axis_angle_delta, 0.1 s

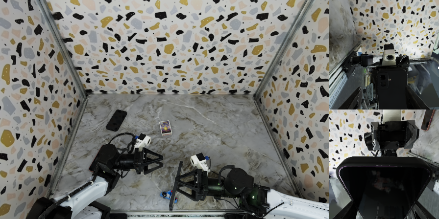R 73 4 260, 10 99 -3, -1 -3 -100, 74. L 164 71 238, -2 -100 4, -3 4 100, 58. Camera -138 62 889, 65 -1 -76, 0 -100 1

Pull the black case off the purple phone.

right position: 0.1 0.0 -0.3; rotation: -0.70 0.45 -0.56 0.6; gripper: 5.5
left position: 3.3 2.2 -0.6; rotation: 0.64 0.17 0.75 9.0; gripper: 6.0
